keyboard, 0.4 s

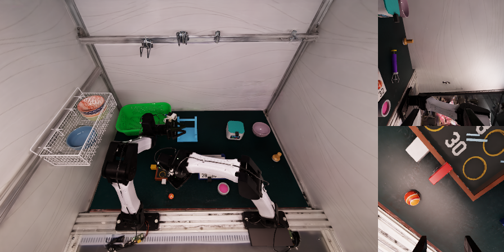R -55 771 286, -9 99 4, 68 3 73, 39. L -34 626 511, 100 -1 2, -1 -100 -4, 43. Camera 874, -1 76 65, 100 1 0

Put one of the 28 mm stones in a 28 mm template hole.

R> a27 f18 s14 x1 L> f1
